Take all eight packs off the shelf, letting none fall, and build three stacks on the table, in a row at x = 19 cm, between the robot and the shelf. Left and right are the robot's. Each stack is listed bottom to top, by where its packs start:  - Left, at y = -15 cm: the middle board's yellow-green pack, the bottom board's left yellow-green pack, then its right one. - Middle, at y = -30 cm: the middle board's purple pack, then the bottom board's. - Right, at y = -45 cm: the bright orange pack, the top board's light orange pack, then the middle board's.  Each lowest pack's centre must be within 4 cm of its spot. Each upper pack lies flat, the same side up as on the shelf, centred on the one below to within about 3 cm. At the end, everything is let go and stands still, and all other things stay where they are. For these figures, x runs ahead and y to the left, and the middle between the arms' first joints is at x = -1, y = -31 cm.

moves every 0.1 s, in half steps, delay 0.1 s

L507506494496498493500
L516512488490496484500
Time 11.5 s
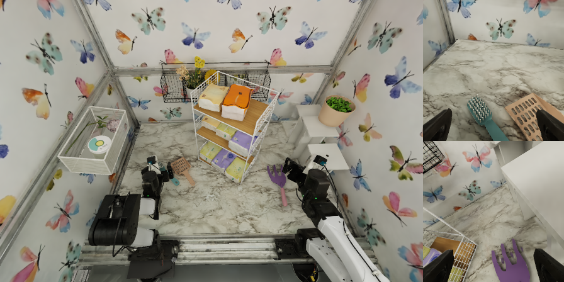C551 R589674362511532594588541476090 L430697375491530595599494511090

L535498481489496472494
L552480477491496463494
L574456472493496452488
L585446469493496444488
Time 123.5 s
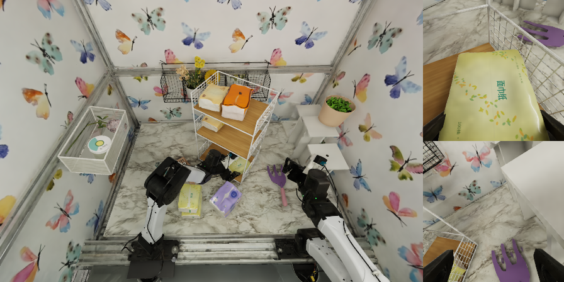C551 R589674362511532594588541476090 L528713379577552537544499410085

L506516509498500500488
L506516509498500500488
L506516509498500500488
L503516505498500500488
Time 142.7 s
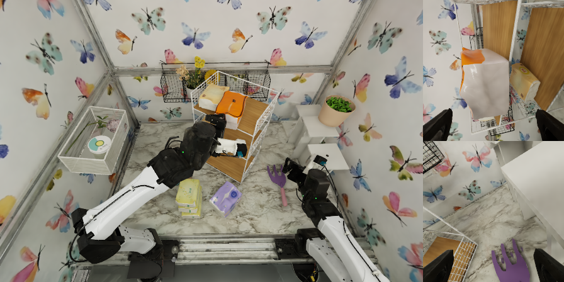C551 R589674362511532594588541476090 L505616361538528588487596475089

L503504497
L502504500
hold
hold
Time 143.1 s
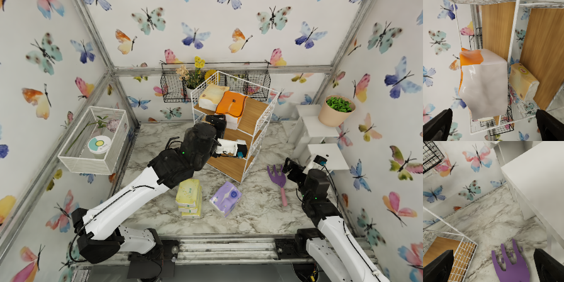C551 R589674362511532594588541476090 L505617361538528588487596475089

hold
L508490508501502498500
L514480517503504495500
L524480533503504495500
L534482545
L534490556
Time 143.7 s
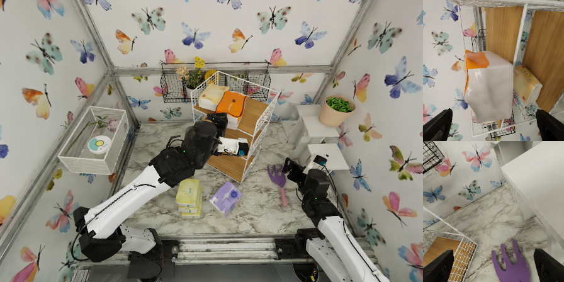C551 R589674362511532594588541476090 L508615363539527588489596476089

L532494556
L526492547502502500500
L520488539
L512490526
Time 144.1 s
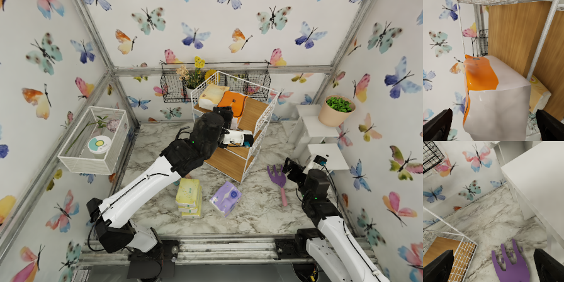C551 R589674362511532594588541476090 L511615370539527588490596475089

L508490517
L505494511500502502494
L504496509499502504494
L504496509499500504488
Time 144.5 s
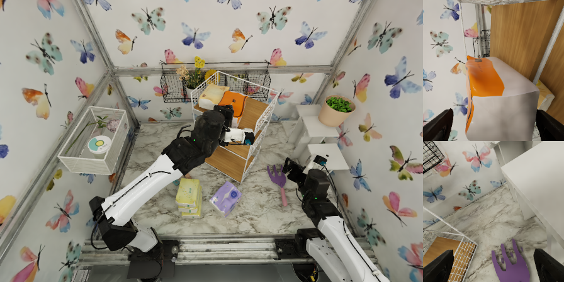C551 R589674362511532594588541476090 L512615371539526588490596475085

L504496509499500504488
L504494509501502504488
L504492509501502504488
L504486509503502503488
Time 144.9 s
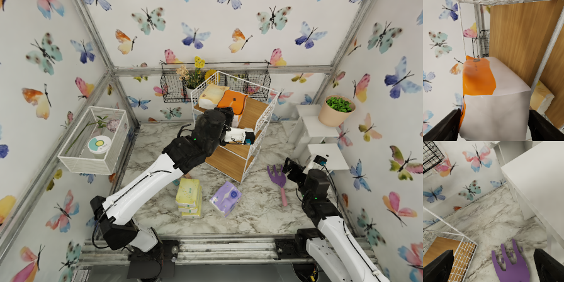C551 R589674362511532594588541476090 L512615371539528588489596475066

L504482509504502501488
L505470511508500500488
L505458511512500499488
L505452511514502497488
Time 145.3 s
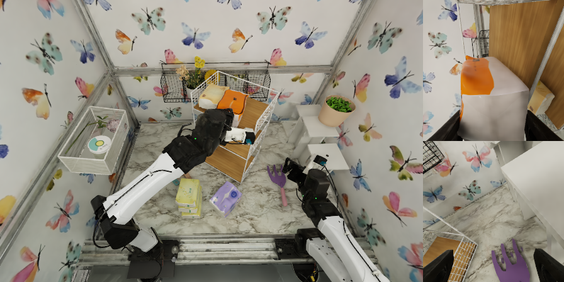C551 R589674362511532594588541476090 L512614372539528588488596475059

L502452510513500495494
L502458508511500495494
L502462508511500495494
L502464510509500496504
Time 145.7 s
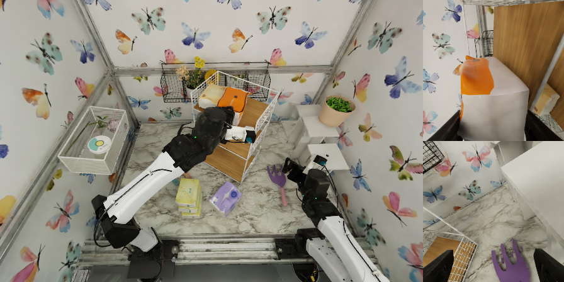C551 R589674362511532594588541476090 L512612372539526588488596477059

L502468510509500496500
L502468510509500496500
L502468508509500496500
L502472508507500494500
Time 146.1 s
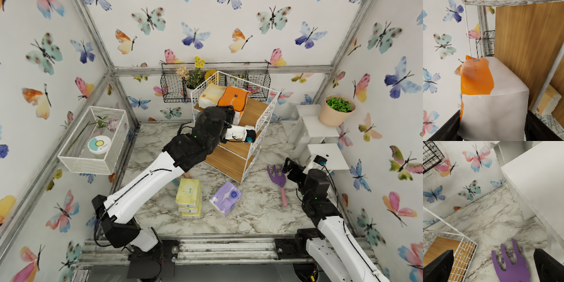C551 R589674362511532594588541476090 L513611372539525589488597478059

L499478506505500495500
L499486504
L499496504
hold
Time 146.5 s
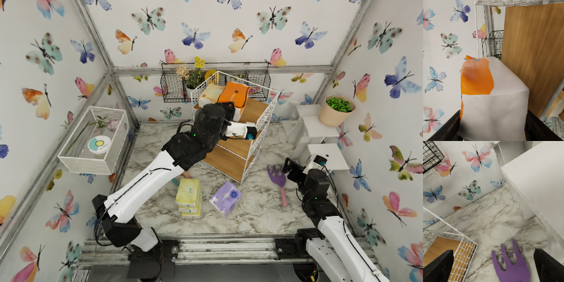C551 R589674362511532594588541476090 L513608372539522589490598480059

hold
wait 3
L495514487497498503500
L490528474493498506500
L476530444491496506500
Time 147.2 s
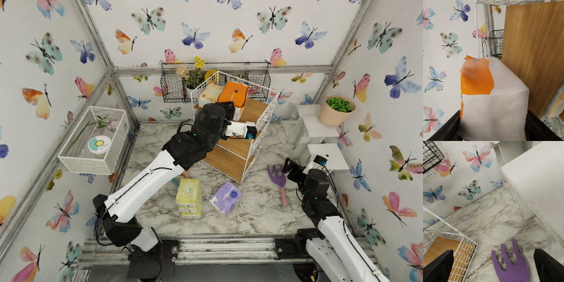C551 R589674362511532594588541476090 L513609373539522589490597480059

L458530418491492506500
L440514377495490505500
L425500358499488502500
L424500354500486500500
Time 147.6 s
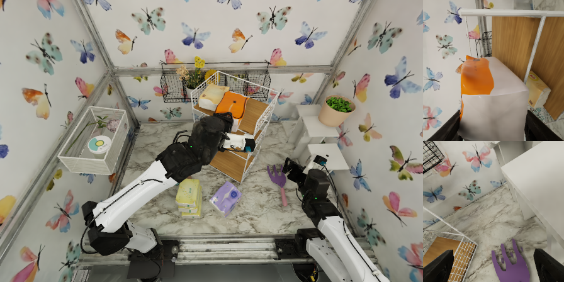C551 R589674362511532594588541476090 L509610357539525589488597479059

L428506361500486502500
L456536387497490503500
L482560410495494503500
L518594438492496502500
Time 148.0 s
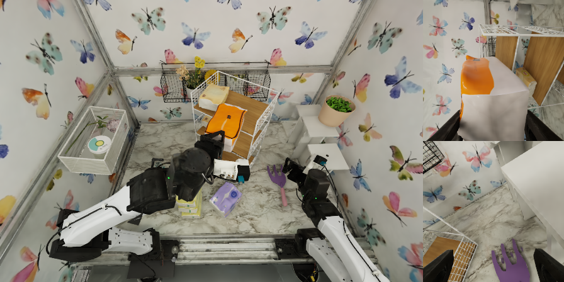C551 R589674362511532594588541476090 L504607336543521588493598481059

L546612452492500500500
L565630462492504500500
L574632464493506498500
L579634461491508498500
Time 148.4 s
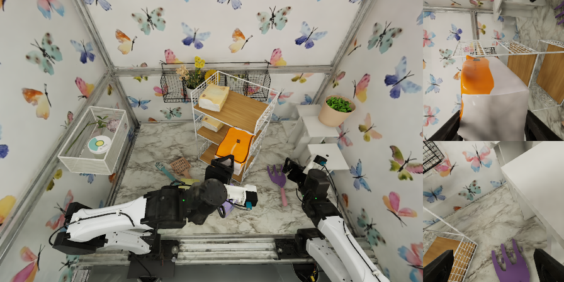C551 R589674362511532594588541476090 L513625327547526584488597477059

L584636457489510496500
L582634458489510496500
L580634456491512496500
L573634462491512498500
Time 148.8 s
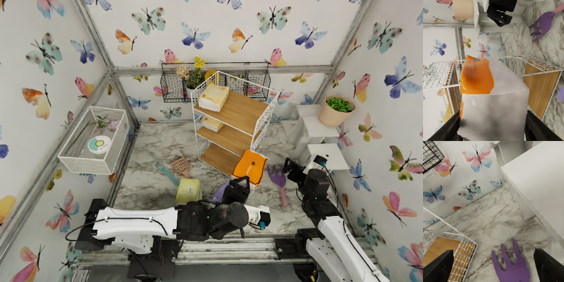C551 R589674362511532594588541476090 L526648321551532580484595473059

L568632465494512499500
L551616480496506499500
L537602491498504500500
L525588500
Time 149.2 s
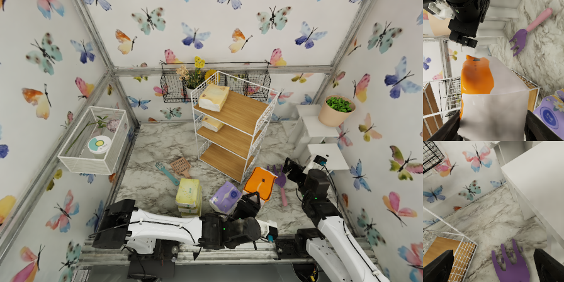C551 R589674362511532594588541476090 L537669317554536576479593471059

L518580506
L514576509
L513574513
L512570518503498497500
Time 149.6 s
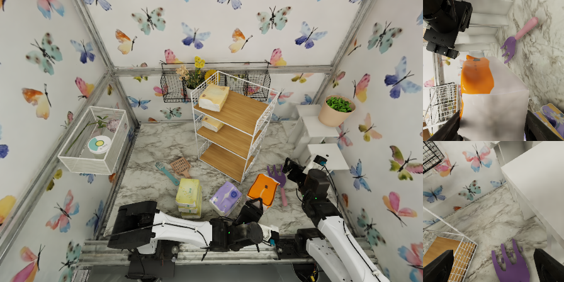C551 R589674362511532594588541476090 L543682318556536575480593470059

L512568518
L508576517
L504580518
L500586518
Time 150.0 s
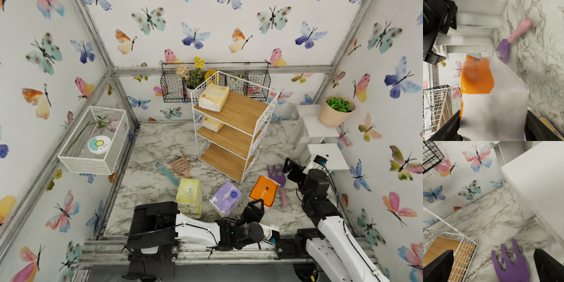C551 R589674362511532594588541476090 L546691320557534575481594471059

L496590517501498506500
L491580514502498508500
L486568512500498510500
L483542506502498508500
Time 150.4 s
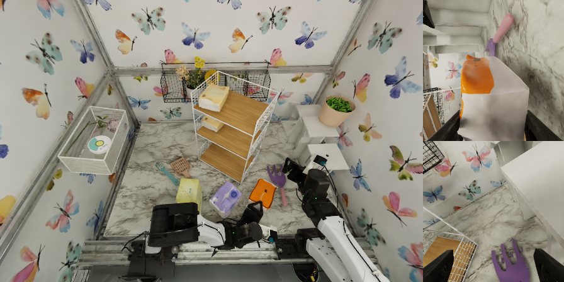C551 R589674362511532594588541476090 L548705323556535575480594471059

L480528503502498508500
L480520501501498506500
L480522501500498508500
L477524499500498510500
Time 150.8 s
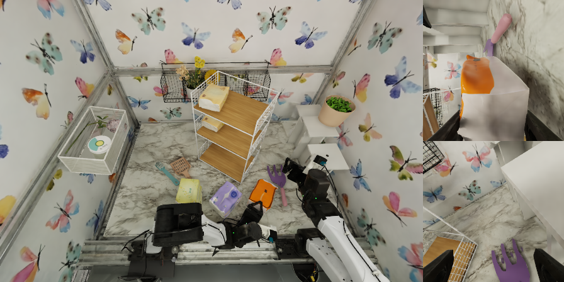C551 R589674362511532594588541476090 L548705324556534575481594471059

L477526499500498510500
L480522501500498510500
L486514501502498508500
L492508502
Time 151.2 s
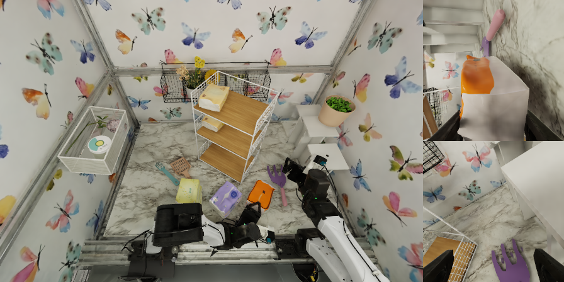C551 R589674362511532594588541476090 L546707323555536575479593471059

L494506501
L494506501
L494506501
L496504501
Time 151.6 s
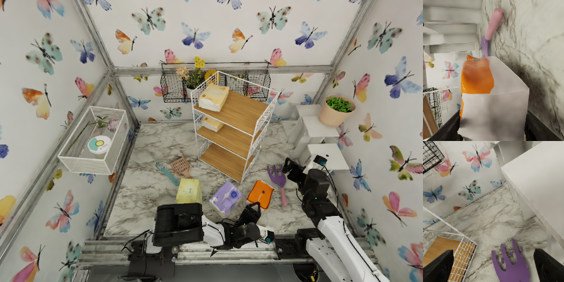C551 R589674362511532594588541476090 L546708324555536576478593471059

L498502500
hold
hold
hold
